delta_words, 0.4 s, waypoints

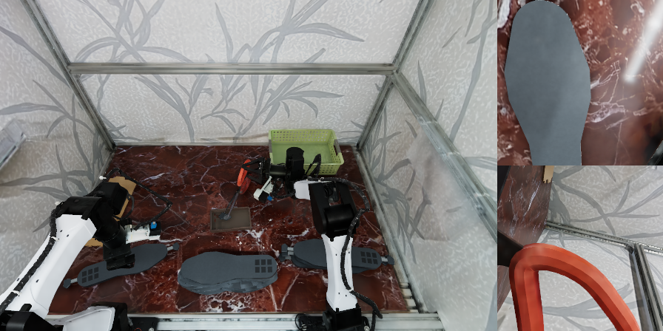R -9 751 609, -99 6 14, -9 -97 -21, 56. L -347 742 302, 3 100 2, 34 0 -94, 86. Camera 888, 0 76 64, 100 0 0

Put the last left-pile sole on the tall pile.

R up 1 tipaway 0 close 41 L left 94 down 16 near 1 tipnear 1 ccw 1 tipleft 1 open 1
